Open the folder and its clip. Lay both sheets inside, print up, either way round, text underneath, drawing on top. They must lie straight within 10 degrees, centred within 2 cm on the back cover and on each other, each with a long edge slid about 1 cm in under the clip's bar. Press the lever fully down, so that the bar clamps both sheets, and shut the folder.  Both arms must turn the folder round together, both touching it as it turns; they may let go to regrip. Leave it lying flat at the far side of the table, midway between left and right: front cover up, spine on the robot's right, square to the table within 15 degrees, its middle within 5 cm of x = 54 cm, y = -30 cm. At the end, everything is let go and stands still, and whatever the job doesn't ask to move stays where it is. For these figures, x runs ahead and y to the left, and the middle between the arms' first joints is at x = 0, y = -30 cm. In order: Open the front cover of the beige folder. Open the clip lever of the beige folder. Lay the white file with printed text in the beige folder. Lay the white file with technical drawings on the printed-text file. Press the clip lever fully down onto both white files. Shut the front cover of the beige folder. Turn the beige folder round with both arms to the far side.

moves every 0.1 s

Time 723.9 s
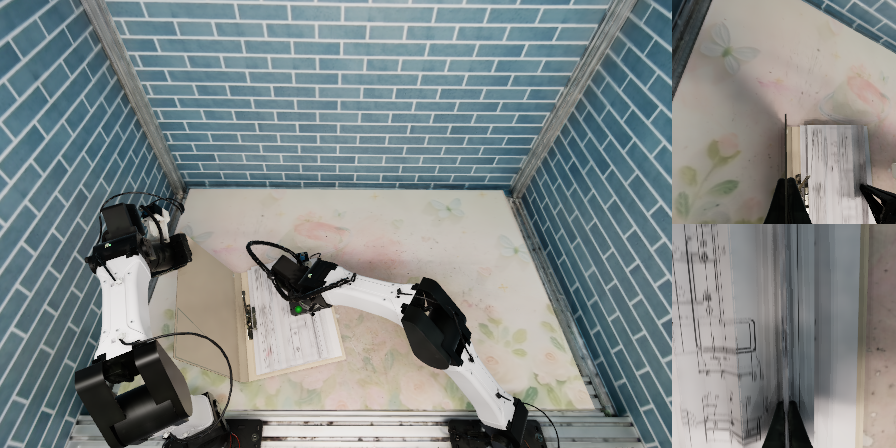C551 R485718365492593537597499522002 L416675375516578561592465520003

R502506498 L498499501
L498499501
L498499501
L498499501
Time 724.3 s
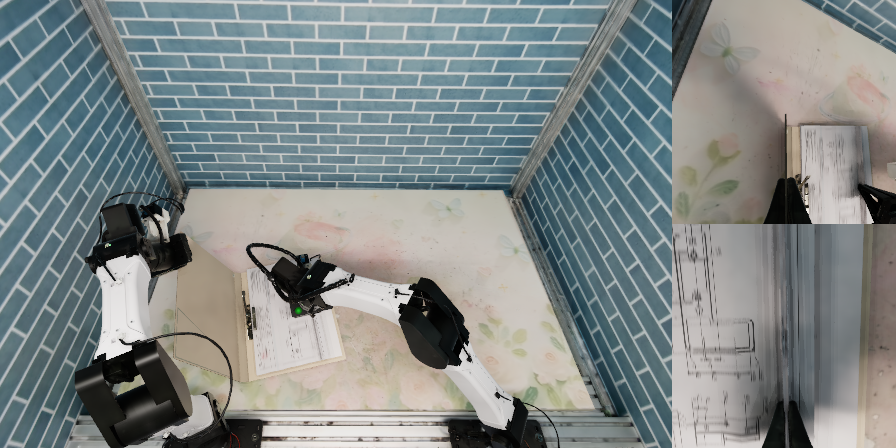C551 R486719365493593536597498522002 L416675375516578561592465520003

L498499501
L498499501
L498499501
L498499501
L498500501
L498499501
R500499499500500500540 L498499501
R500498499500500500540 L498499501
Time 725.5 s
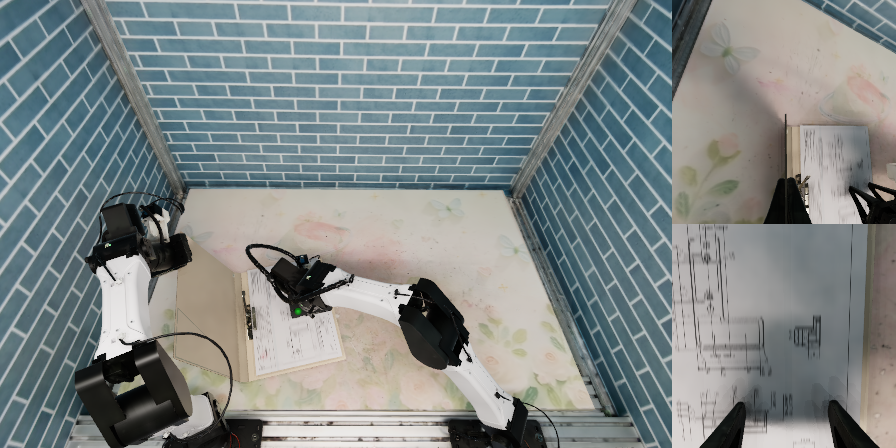C551 R485719365493593536597498522056 L416675375516578561592466520003

R500493500 L498499501
R499489501500500501500 L498499501
R496483501499500505500 L498500501
R492477502499500508500 L498499501
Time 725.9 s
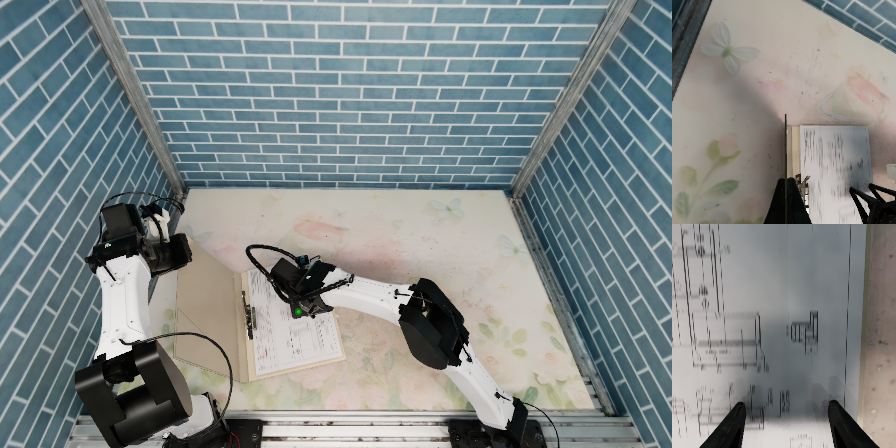C551 R486719364494594535597498523056 L416675375516578561592466520003

R487472502498501514500 L498499501
R485465503498501519500 L498499501
R481462504497501524500 L498499501
R479464504496501527500 L498499501
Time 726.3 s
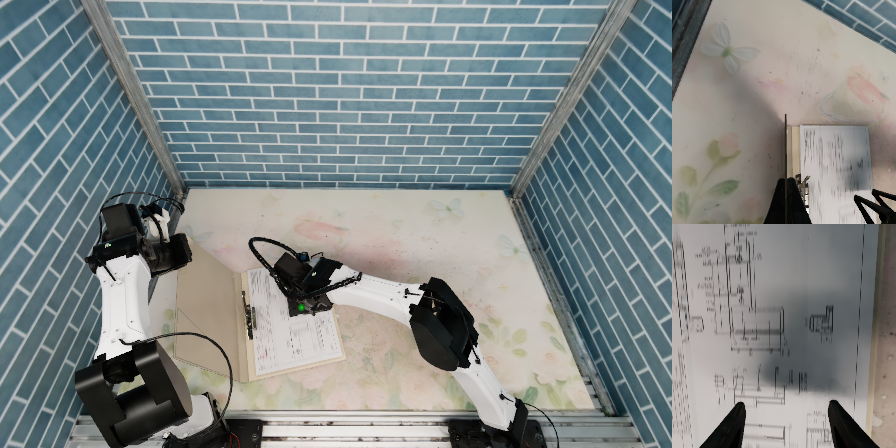C551 R483713362482593532597511523056 L416675375516578561592466520003

R478467506496501529500 L498499501
R476469506496500529500 L498499501
R479473505497500523500 L498499501
R481476506500499517500 L498499501
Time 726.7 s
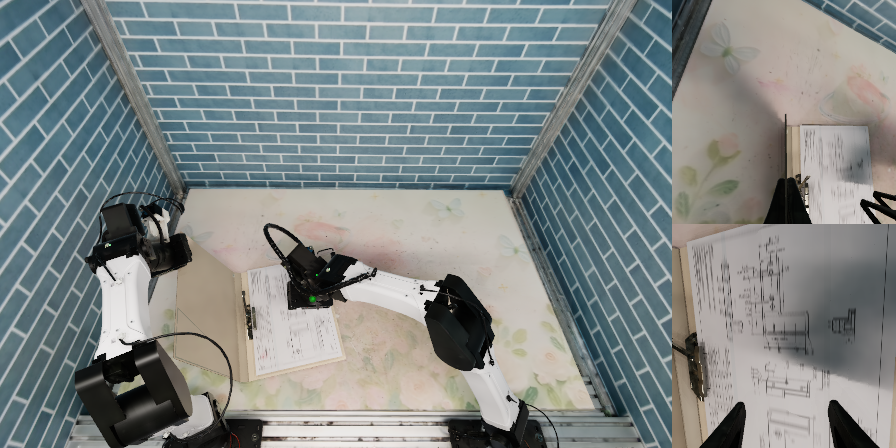C551 R479709362464589527593531520056 L416675375516578561592466520003

R486480506501499512500 L498500501
R491484506501500509500 L498499501
R493485506502500507500 L498499501
R494485506502500507500 L498499501
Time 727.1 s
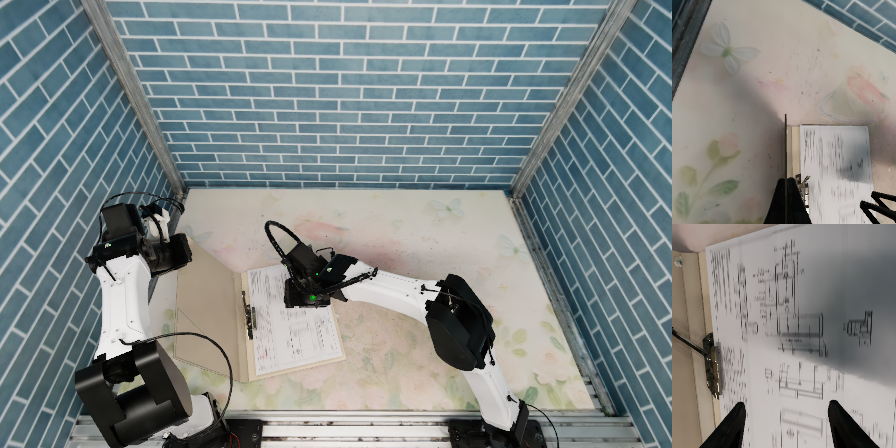C551 R477707363460588527591536520056 L416675375516578561592466520003

R496486506502500506500 L498499501
R497489505502500504500 L498500501
R498494503 L498499501
L498499501
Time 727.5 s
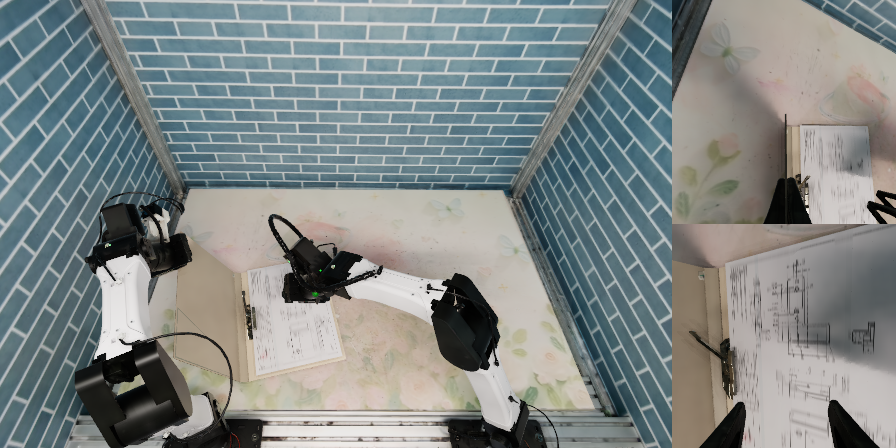C551 R477704364456585528590540520056 L416675375516578561592466520003

R499502499 L498499501
R500502499 L498499501
R500502499 L498499501
R500502500 L498499501
R500502500 L498499501
R500502500 L498499501
R500502500 L498499501
R500502500 L498499501
R501502500 L498499501
R501502501 L498499501
R501502501 L498499501
L498500501
L498499501
L498499501
L498499501
R486503506499500505460 L498499501
R473505513498501511460 L498500501
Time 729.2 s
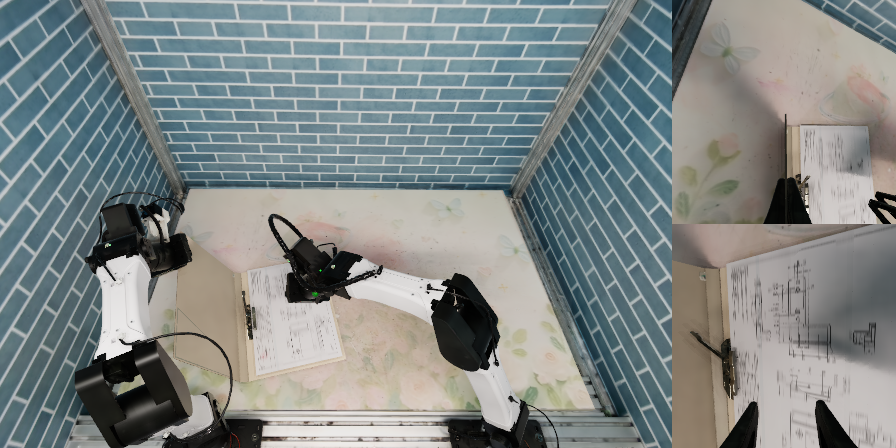C551 R475703365455584528589541521028 L416675375516578561592466520003

R465506516497501515462 L498499501
R458509519496501518483 L498500501
R456509520496501520500 L498500501
R457504519496501520500 L498500501
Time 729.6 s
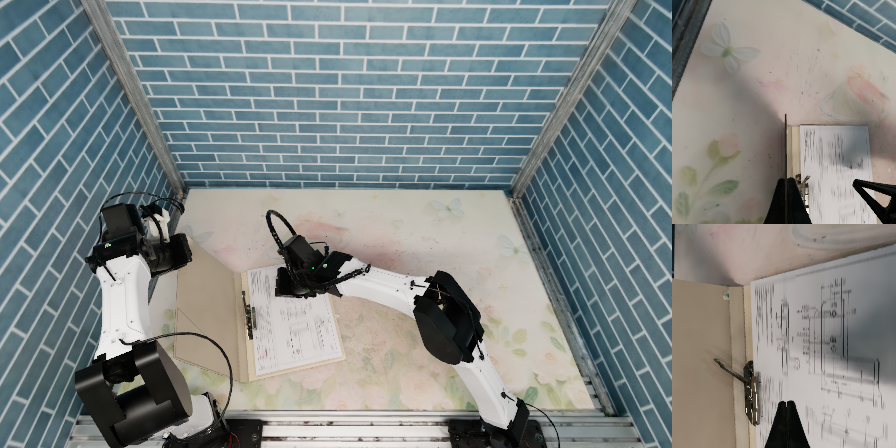C551 R465707370444578527583553519000 L416675375516578561592466520003

R455505517497501519500 L498500501
R454506515497501517500 L498500501
R455511511498501513500 L498500501
R459518506498500509500 L498500501
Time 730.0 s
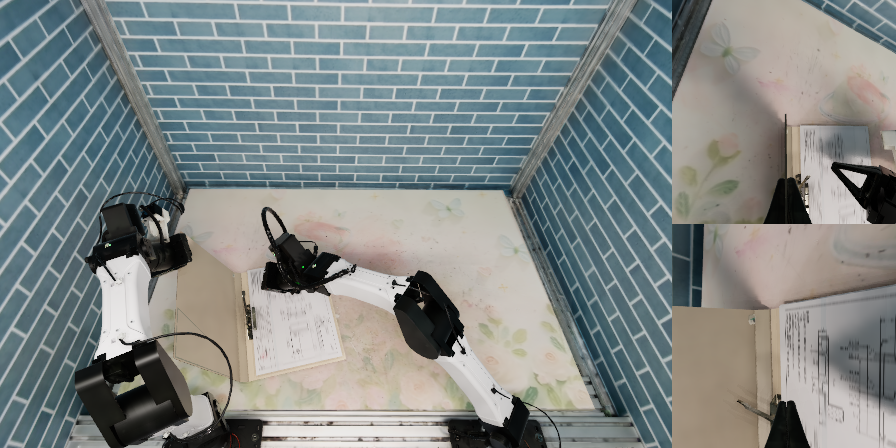C551 R454710376435570528576563517000 L416675375516578561592466520003

R465520502498500505500 L498500501
R466520496498500504500 L498500501
R470517491498499503500 L498500501
R475517488 L498499501
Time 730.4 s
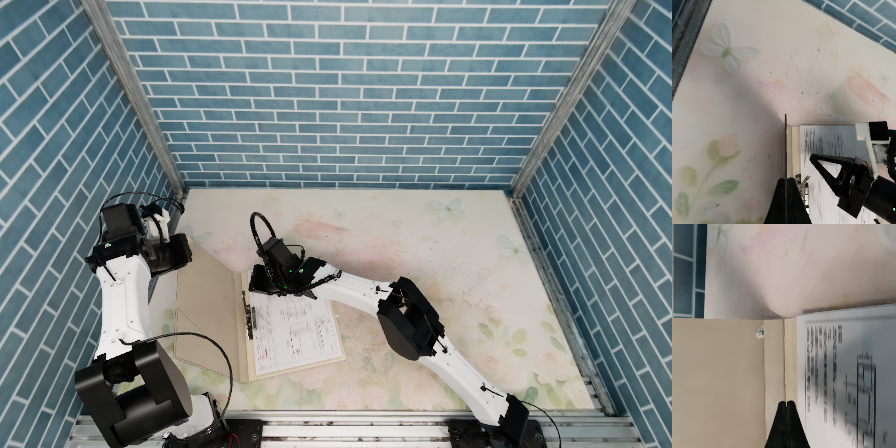C551 R445715377432568527573567517000 L416675375516578561592466520003

R482515487 L498500501
R487514486 L498500501
R493512484 L498500501
R496509482497500500500 L498499501
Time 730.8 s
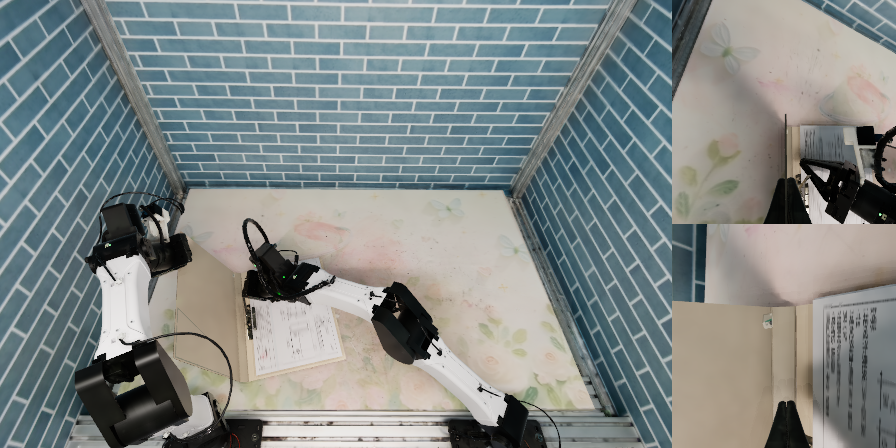C551 R441717373431568526572567517000 L416675375516578561592466520003

R499505481493497502500 L498500501
R499496480490494505500 L498500501
R495479480490492508500 L498500501
R495474478490492508500 L498500501
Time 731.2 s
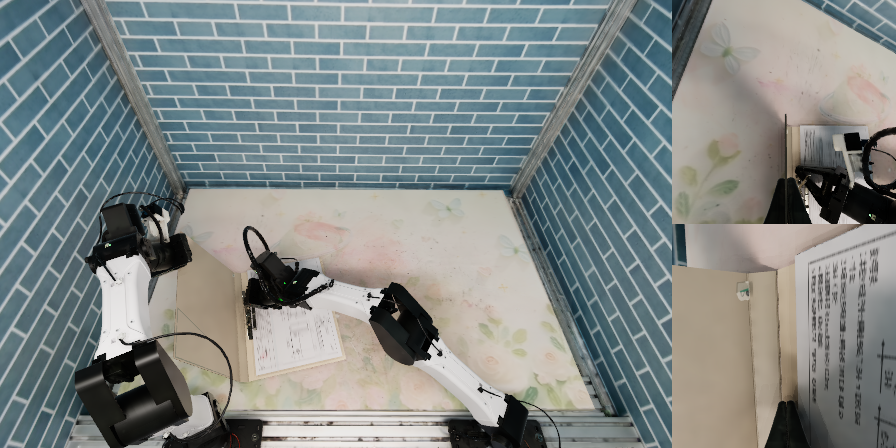C551 R442721369431569519572568515000 L416675375516578561592466520003

R496471475493494507500 L498500501
R496471471495495506500 L498500501
R495473468496496505500 L498500501
R492476466498497505500 L498500501
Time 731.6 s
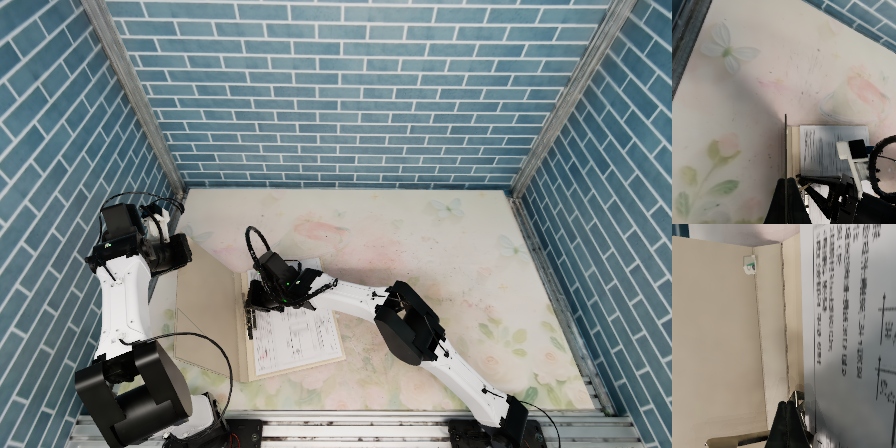C551 R444719364430570514571569513000 L416675375516578561592466521003

R492479467499497506500 L498500501
R491479468500498507500 L498499501
R491479470500498507500
R492481471500498507500 L498500501
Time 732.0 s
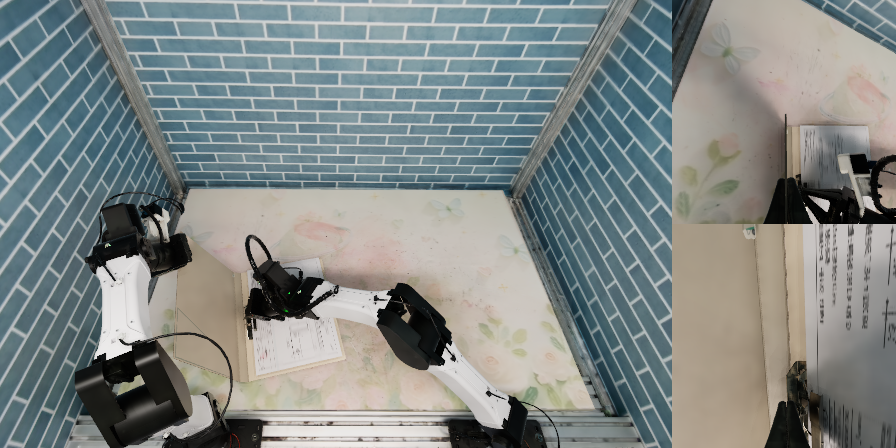C551 R445718359429569515571570513000 L416675375516578561592466521003

R493485468499497505500
R494489466498496504500
R494492467498496503500 L498500501
R497495470499496501500 L498500501
